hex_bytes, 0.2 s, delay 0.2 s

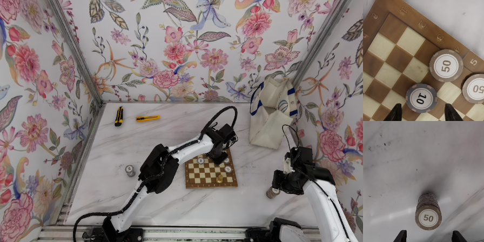R 405 773 302, 8 96 27, 95 0 -30, 50. L 172 838 457, 23 96 17, 61 0 -79, 47. Camera 888, 0 77 64, 100 0 0

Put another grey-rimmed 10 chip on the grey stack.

8008008008008008007DC7FA7F284D8008008007E3
